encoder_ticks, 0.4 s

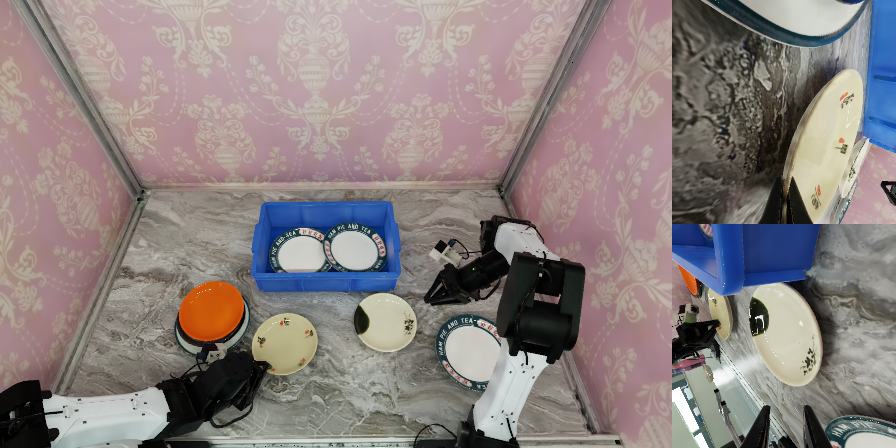R joints -14 114 81 -79 -41 -32, 304 -265 95, -13 71 -69, 11 -68 -72, 24. L joints -56 66 9 11 -16 -105, 181 116 19, 60 -41 -69, 57 -39 72, 4. Camera -118 -49 887, 63 0 -78, 0 -100 -1
1890,3340,2966,1145,1582,1680,24,1414,2794,2150,2168,1867,852,4

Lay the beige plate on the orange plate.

1890,3340,2966,1145,1582,1680,24,1450,2601,2255,1888,1902,888,0
